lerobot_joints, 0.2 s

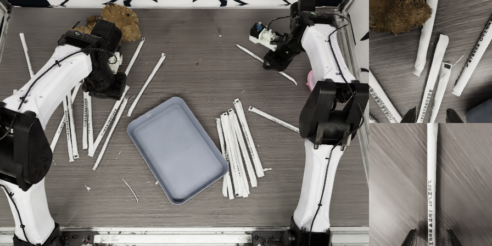R joints -3 148 131 -65 -14 -55, 532 -298 18, 15 22 -96, 80 -60 -1, 27. L joints -17 124 102 -67 0 -8, 395 174 69, -1 0 -100, -17 -99 1, 27. Camera 52 -29 843, 32 0 -95, 0 -100 0
{"right_j1.pos": -2.5, "right_j2.pos": 147.6, "right_j3.pos": 130.8, "right_j4.pos": -64.6, "right_j5.pos": -13.5, "right_j6.pos": -55.5, "right_grip.pos": 32, "left_j1.pos": -16.9, "left_j2.pos": 123.5, "left_j3.pos": 102.4, "left_j4.pos": -66.5, "left_j5.pos": 0.0, "left_j6.pos": -7.9, "left_grip.pos": 32}

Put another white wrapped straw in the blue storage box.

{"right_j1.pos": -2.6, "right_j2.pos": 148.3, "right_j3.pos": 131.0, "right_j4.pos": -64.8, "right_j5.pos": -13.4, "right_j6.pos": -55.1, "right_grip.pos": 7, "left_j1.pos": -19.1, "left_j2.pos": 127.4, "left_j3.pos": 108.9, "left_j4.pos": -69.8, "left_j5.pos": 0.0, "left_j6.pos": -4.6, "left_grip.pos": 33}
